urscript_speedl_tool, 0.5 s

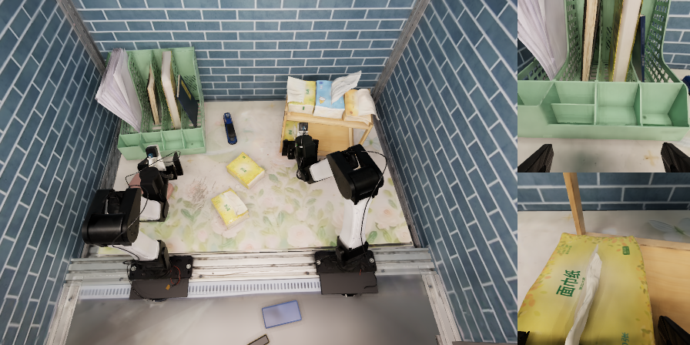R 174 908 677, -4 44 90, 100 1 4, 92. L -335 848 553, -14 21 97, 99 -2 14, 93. Camera 966, 1 86 50, 100 -2 0

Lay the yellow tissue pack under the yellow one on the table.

speedl(in_tool([-0.001, 0.002, -0.001, 0.00, 0.00, -0.01]), a=5) # right
rq_move(0) # right
speedl(in_tool([0.000, 0.000, 0.000, 0.00, 0.00, 0.00]), a=5) # left
rq_move(0) # left
